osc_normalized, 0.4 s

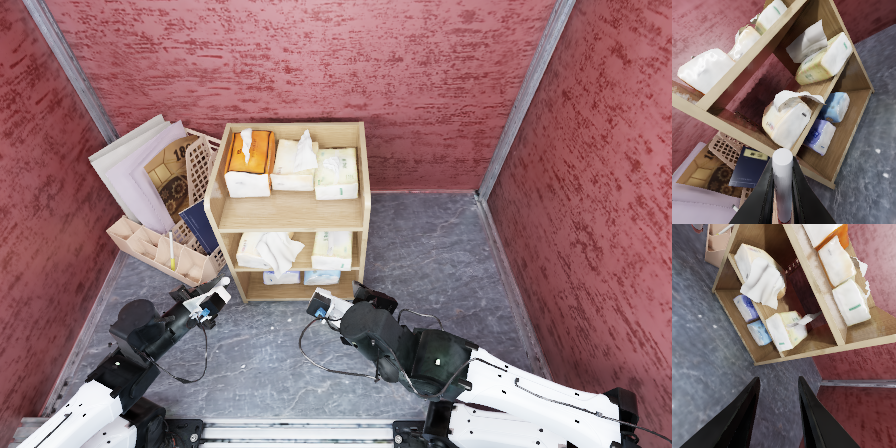R 199 -115 283, 84 31 -44, 54 -44 72, 44. L 260 162 228, 83 -54 -11, -46 -56 -69, 16. Camera -139 -87 905, 64 1 -77, 1 -100 0

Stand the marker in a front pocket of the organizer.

[0.141, 0.040, 0.049, -0.288, -0.286, 0.106, 0.03, 0.187, 0.280, 0.009, -0.247, 0.208, 0.261, 0.74]
